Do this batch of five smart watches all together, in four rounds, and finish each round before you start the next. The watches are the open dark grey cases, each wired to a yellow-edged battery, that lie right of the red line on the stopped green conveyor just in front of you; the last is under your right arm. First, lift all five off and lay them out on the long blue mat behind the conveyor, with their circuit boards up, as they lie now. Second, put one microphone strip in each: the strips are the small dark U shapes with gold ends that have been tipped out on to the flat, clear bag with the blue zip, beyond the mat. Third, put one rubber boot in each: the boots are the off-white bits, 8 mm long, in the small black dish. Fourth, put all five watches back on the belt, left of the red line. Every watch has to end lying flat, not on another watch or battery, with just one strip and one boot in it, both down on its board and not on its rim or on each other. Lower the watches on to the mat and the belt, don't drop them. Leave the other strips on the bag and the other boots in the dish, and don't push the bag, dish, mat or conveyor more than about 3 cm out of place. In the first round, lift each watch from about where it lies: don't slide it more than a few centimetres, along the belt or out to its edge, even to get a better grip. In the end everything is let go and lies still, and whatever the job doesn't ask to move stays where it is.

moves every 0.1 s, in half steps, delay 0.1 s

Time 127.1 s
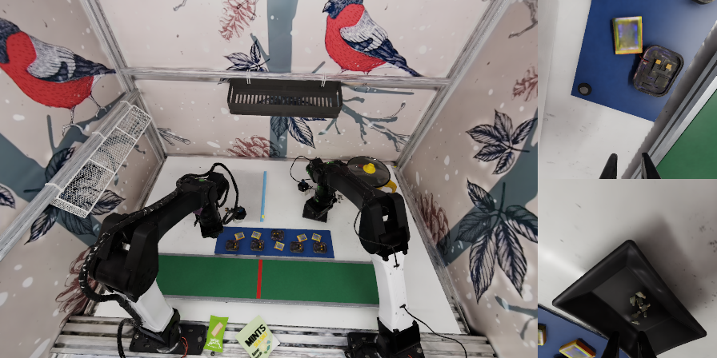C549 R553696371501600498579501561012 L458685345499600500537500407020

R510496501502448502500 L442488499500442500500
R512496499502456500500 L442488497500442500500
R512494499502470500500 L442488497500442500500
R512494499502482500500 L444488495500442500500
R512494497502490500500 L444488495500442500500
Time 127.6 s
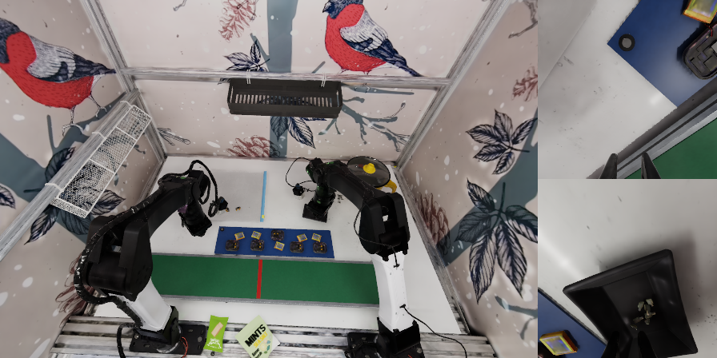C549 R553696371501600498560501580012 L446685346499600499567500426020

R512494497 L444488495500442500500
R512492497 L444488495500442500500
R510488499 L444488497502442500500
R506486502 L448490499502444500500
R502488502 L454490498502448500500
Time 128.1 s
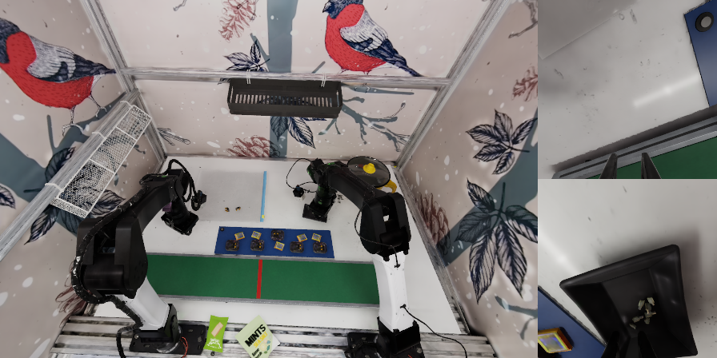C549 R555696370501600498557501582012 L434685346500600499589500454020

R500494500 L464490500502458500500
L472492501502464500500
R500504498 L476494503502468500500
L478496505502470500500
L478496505502472500500
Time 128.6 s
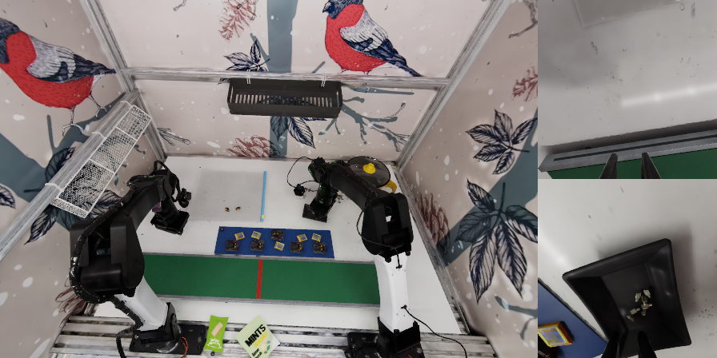C549 R555695371501600499557500582012 L427685346500600499598499479020

L482498507500478502500
L484502507500476502500
L486506507500476502500
L486506509502478502500
L490504507502484502500
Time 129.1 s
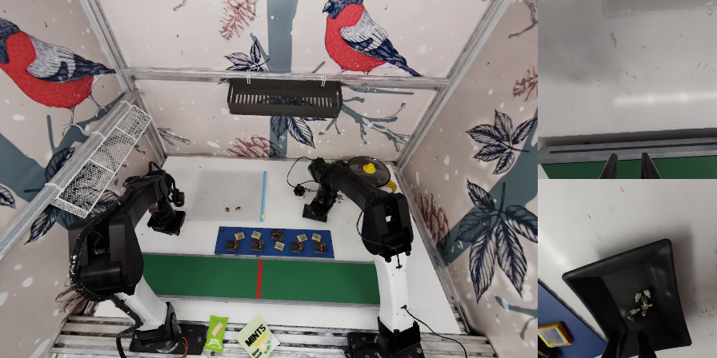C549 R555695371501600499557500582012 L425686346501600498600499490020

L492502506502490502500
L494502504500494502500
L494502502
L496502502
L496502502
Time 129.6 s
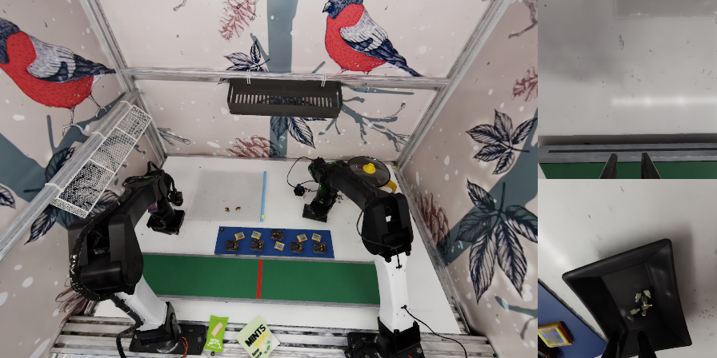C549 R555695371501600499557500582012 L424686346501600499600499495020

L496500502
L496500502
L496498502
L496498502
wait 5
R502510500500508500500
R504516500500514502500
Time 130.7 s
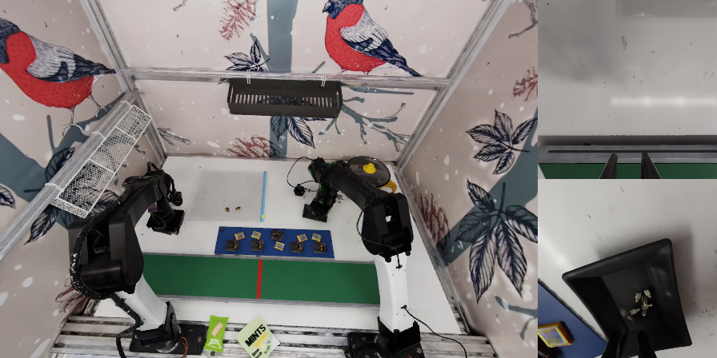C549 R555695371501600499557500582012 L424686346500600499600500496020

R506520500502516502500
R506514504502516502500
R504510508504512502500
R502508508504508502500
R500508504502506502500
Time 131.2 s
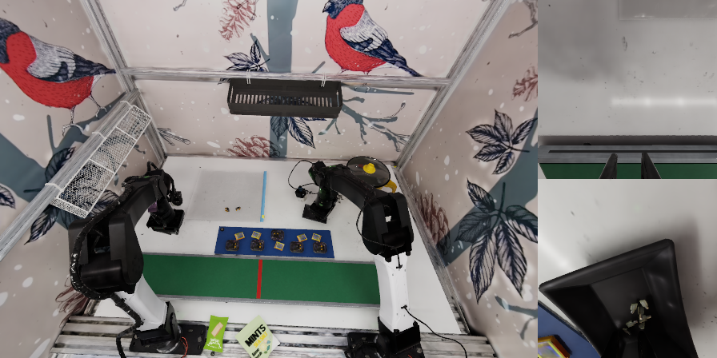C549 R556699370501600499563500578012 L424686346500600499600500496020

R500506504
R500508504
R500506504
R500506504
R500508504
R500508504
R500506504
R500506502
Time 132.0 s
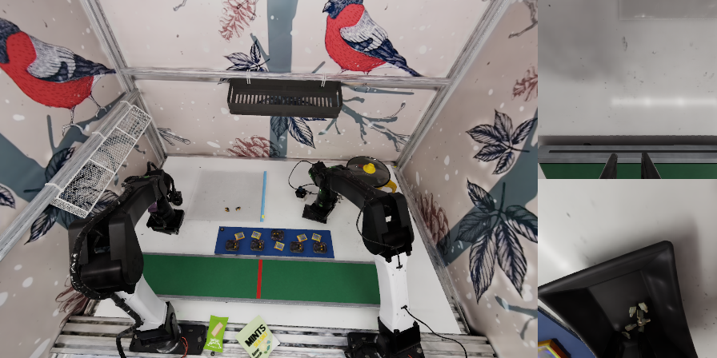C549 R556699370501600499563500577012 L424686346500600499600500496020

R502506502
R502506502
R500506502
R500506500
R500506500
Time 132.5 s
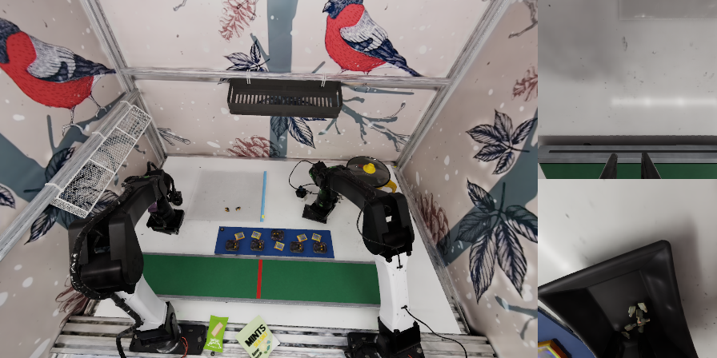C549 R556699370500600499564501577012 L424686346500600499600500496020

R502504500500500500488
R502502502500498500488
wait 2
R502488500
R502474500
R500460500
R498448502
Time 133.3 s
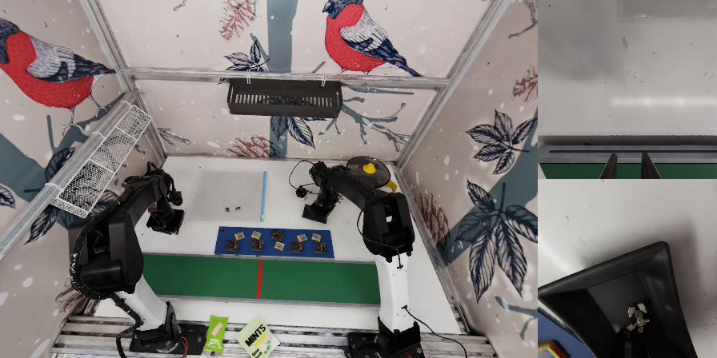C549 R556699370500600499564501577004 L424686346500600499600500496020

R474446493500506498497
R449450481500514498497
R430462470498522498497
R410470461498524498497
R402472461500526498497
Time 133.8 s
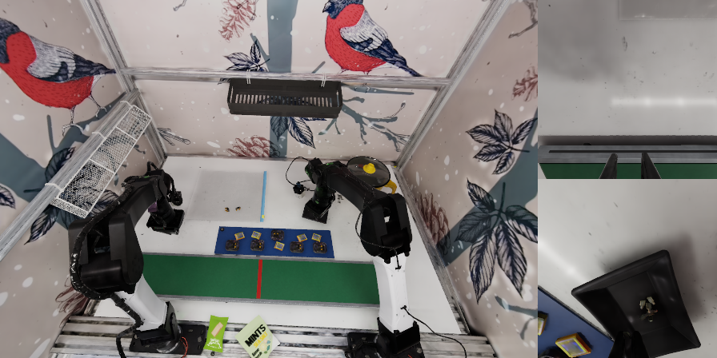C549 R550695369500600500570501572004 L424686346500600499600500496020

R428476472500524498497
R433480475500526498497
R431486474500528498497
R418490470498530498497
R428498470496524496497
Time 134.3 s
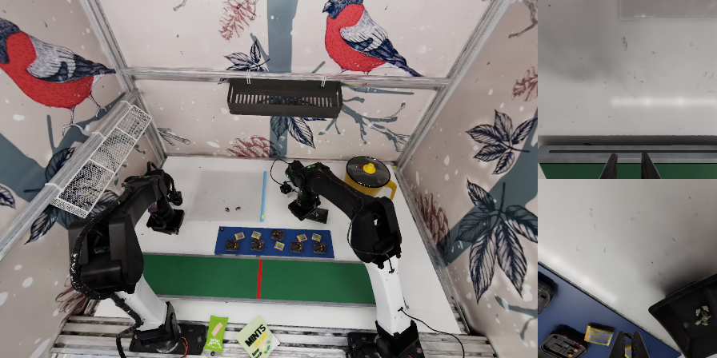C549 R534691364498600502580500561004 L424686346500600499600500496020

R428504468496524496497
R432506465494528494497
R422502464496530494497
R432500467496524496497
R432502463496524494497
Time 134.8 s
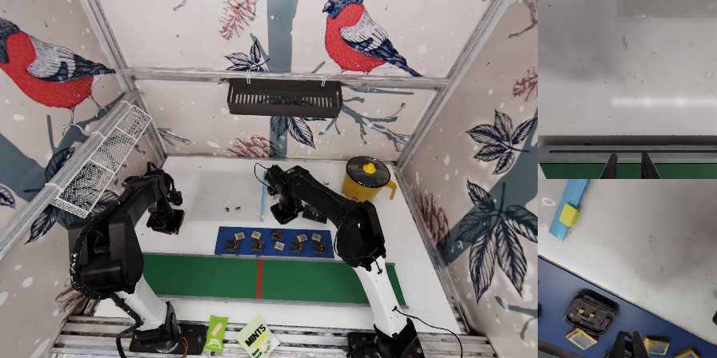C549 R519691360498600502588501548004 L424686346500600499600500496020

R432502463494528494497
R420502464496530494497
R436506461496524494497
R438506455496524494497
R438504455496526496497
